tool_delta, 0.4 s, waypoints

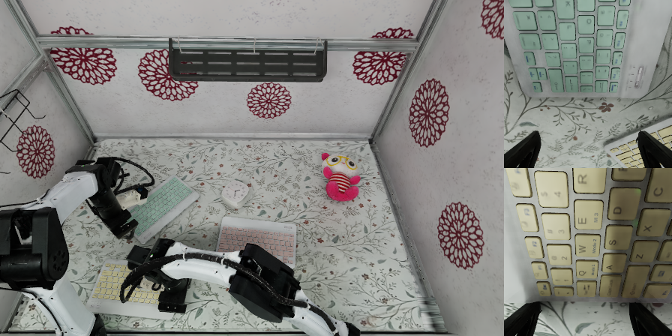R -190 868 258, 0 100 0, 9 0 100, 82. L -397 820 438, -2 100 -3, 76 0 -66, 92. Camera 881, 1 77 63, 100 -1 0

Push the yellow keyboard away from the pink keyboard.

R562501518498511503499 L500500500500500500501
